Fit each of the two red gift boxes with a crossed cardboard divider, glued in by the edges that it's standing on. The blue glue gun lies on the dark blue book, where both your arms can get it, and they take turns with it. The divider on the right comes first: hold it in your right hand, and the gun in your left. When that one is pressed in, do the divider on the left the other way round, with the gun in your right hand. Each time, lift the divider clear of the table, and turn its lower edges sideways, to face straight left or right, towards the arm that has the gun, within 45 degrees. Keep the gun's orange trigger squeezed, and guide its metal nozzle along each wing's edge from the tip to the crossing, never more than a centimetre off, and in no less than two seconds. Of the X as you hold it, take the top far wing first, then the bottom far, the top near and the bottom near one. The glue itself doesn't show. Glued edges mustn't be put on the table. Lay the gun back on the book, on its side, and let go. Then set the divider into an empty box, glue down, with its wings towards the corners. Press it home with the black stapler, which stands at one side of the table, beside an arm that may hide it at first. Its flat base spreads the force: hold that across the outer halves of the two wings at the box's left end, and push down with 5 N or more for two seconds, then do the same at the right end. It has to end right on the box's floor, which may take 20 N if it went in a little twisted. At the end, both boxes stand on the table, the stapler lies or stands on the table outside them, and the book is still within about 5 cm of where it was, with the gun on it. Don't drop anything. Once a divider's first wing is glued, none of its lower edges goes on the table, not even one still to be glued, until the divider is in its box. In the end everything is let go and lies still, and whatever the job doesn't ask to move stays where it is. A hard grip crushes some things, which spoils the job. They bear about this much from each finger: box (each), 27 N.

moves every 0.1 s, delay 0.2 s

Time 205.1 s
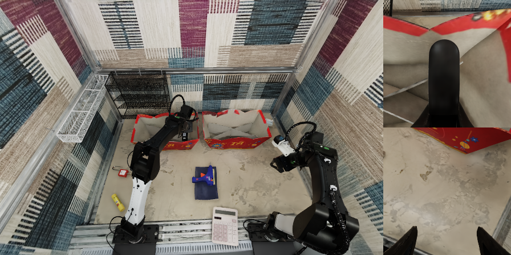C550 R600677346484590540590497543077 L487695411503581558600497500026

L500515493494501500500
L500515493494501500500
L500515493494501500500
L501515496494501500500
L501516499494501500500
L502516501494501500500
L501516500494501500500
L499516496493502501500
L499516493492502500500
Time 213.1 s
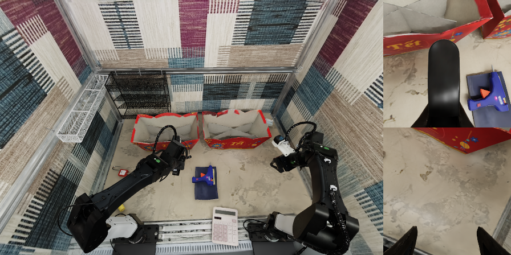C550 R600677346484590540590497543077 L481685352515577562599494484026

L491541493498496504500
L491541495499496504500
L489546493498495504500
L490539494498496504500
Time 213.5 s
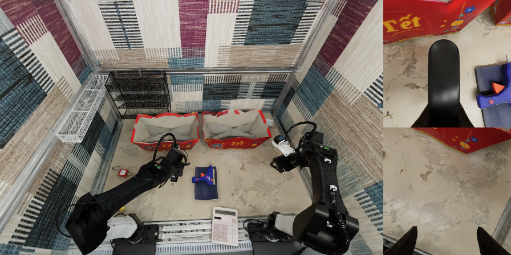C550 R600677346484590540590497543077 L478696348512580559599496485026

L492537497498496504500
L494536499499496504500
L493539499499496504500
L492539497497496505500
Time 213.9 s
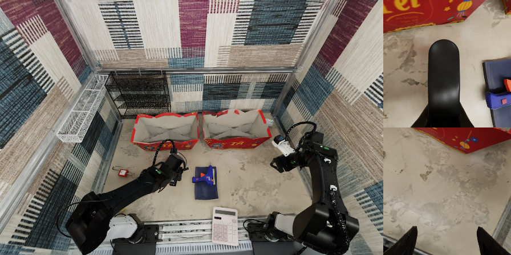C550 R600677346484590540590497543077 L476703346511581558599497486026

L493535497498496505500
L494530499499497504500
L494530499499497504500
L493530497498497504500
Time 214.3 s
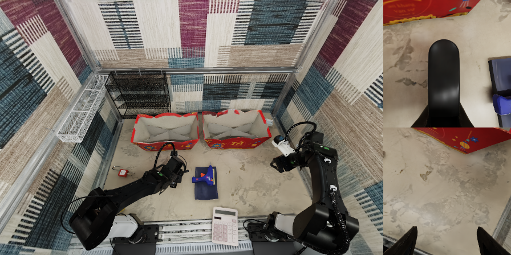C550 R600677346484590540590497543077 L476709346510581558599497487026

L493529497498497505500
L492529496498497505500
L492529496498497505500
L492528496497497505500
